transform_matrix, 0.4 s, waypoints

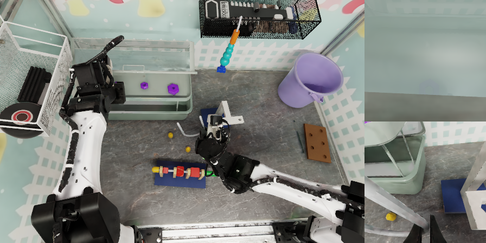R 365 48 120, 85 16 -49, 10 -98 -15, 9. L 503 374 192, 71 2 -70, 2 -100 -1, 52. Camera 127 179 750, 40 -8 -91, -4 -100 7
right matrix: 0.510 0.099 0.855 0.365 -0.078 -0.984 0.160 0.048 0.857 -0.148 -0.494 0.120; gripper: 0.009
left matrix: 0.701 0.021 0.713 0.503 0.010 -1.000 0.020 0.374 0.713 -0.007 -0.701 0.192; gripper: 0.052

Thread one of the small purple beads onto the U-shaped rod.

right matrix: 0.513 0.106 0.852 0.365 -0.074 -0.983 0.166 0.048 0.855 -0.148 -0.496 0.119; gripper: 0.000
left matrix: 0.678 0.014 0.735 0.513 0.008 -1.000 0.012 0.370 0.735 -0.002 -0.678 0.193; gripper: 0.043
